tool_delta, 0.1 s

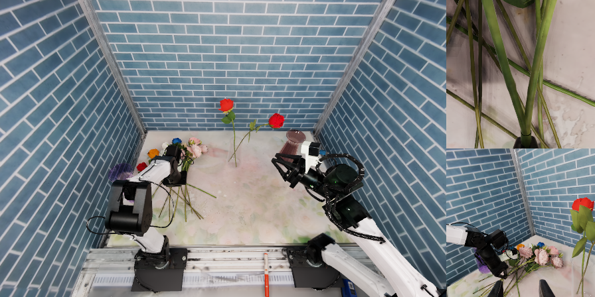R 188 482 369, -80 -9 60, 57 23 79, 29. L -206 804 457, 3 98 20, 100 -3 1, 4. Camera 876, 1 76 65, 100 -1 0

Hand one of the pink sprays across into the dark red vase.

R505494505507506513499 L501505461497501501496
